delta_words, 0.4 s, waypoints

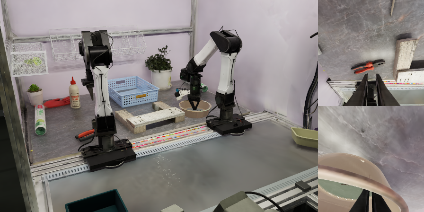R 203 572 1387, 3 100 -1, 31 0 95, 6. L -309 440 1199, 0 100 -1, 91 0 42, 20. Camera 587, 0 38 93, 100 0 0

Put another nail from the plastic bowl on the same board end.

R left 5 up 39 near 3 cw 3 tipleft 1 close 6 L right 0 tipaway 0 close 1
